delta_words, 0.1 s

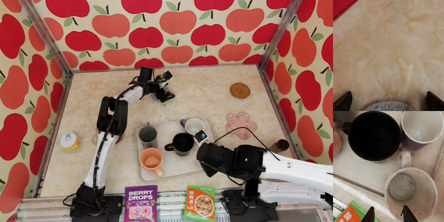R 136 748 271, -25 86 45, 83 -5 56, 36. L 3 877 706, 76 56 33, 40 0 -92, 92. Camera 890, -1 84 54, 100 2 0

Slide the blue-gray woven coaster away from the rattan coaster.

R right 0 tipaway 0 open 1 L left 56 down 21 away 2 tipnear 4 ccw 5 tipleft 3 open 1
